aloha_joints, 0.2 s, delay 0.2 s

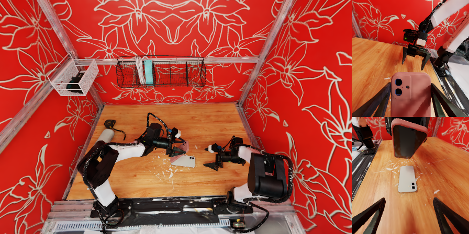R joints -12 85 35 -40 -65 -90, 231 -197 84, 20 89 -42, 98 -22 1, 93. L joints -36 102 53 22 56 10, 261 -62 157, -9 -97 -24, -98 4 20, 74. Camera -131 -14 866, 65 -1 -76, -2 -100 0
[-0.635, 1.778, 0.925, 0.388, 0.982, 0.180, 0.79, -0.213, 1.492, 0.619, -0.702, -1.138, -1.579, 1.00]

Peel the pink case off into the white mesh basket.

[-0.714, 1.861, 1.053, 0.056, 0.894, 0.612, 0.35, -0.128, 1.602, 0.456, -0.303, -1.118, -1.426, 1.00]
